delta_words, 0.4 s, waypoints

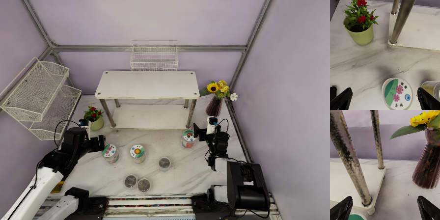R 220 726 499, -20 15 97, 98 5 20, 93. L -335 697 383, 1 69 72, 100 -8 6, 93. Camera 885, 1 77 64, 100 -1 0

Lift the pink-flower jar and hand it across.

R left 77 up 36 near 63 tipnear 3 ccw 28 tipright 2 L right 7 down 18 near 25 tipaway 2 cw 19 tipleft 2
